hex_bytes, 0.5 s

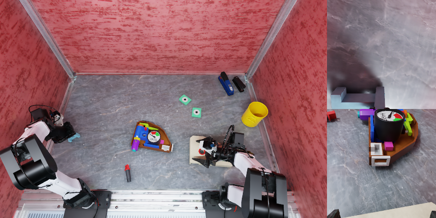R 152 844 288, -87 40 30, 28 -10 95, 80. L -472 873 389, 13 93 35, 86 -29 43, 10. Camera 924, -1 85 52, 100 1 0

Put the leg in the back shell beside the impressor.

8008008008008008002A27149036307CF73AB9BFFF
